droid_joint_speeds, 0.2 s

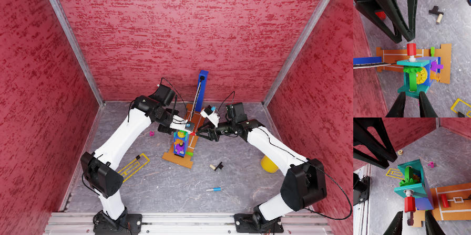R joints 19 90 72 -28 -50 -17, 333 -53 235, 17 86 -48, 88 -35 -32, 28. L joints -31 101 110 -71 17 81, 331 50 272, 24 -48 -84, -84 33 -43, 18. Camera -127 61 893, 64 -1 -77, 0 -100 1

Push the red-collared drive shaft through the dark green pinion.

[0.00, 0.01, 0.01, 0.00, 0.00, 0.00, 0.69, -0.01, 0.00, -0.01, -0.01, -0.02, -0.01, 0.81]
